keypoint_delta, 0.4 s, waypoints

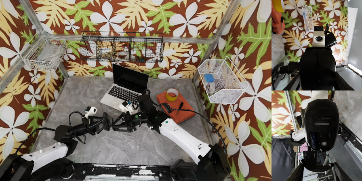R -93 612 253, -94 23 -27, 22 97 5, 52. L -157 630 290, 94 -22 25, -22 -98 -4, 56. Camera 888, 0 79 61, 100 0 0

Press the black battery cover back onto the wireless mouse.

R493509503500503503498495503 L500500500502511500498490499
